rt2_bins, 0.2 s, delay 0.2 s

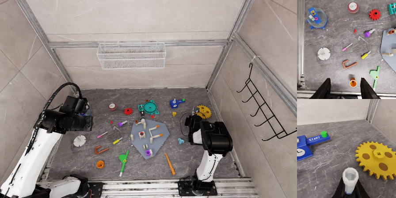R 433 -366 48, 89 -24 -38, -25 -97 1, 17. L 248 258 281, 44 5 -89, -1 -100 -5, 45. Camera -104 -50 896, 64 0 -77, -2 -100 -1

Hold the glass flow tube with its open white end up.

0 128 128 128 129 128 128 248 128 128 128 128 128 128 131
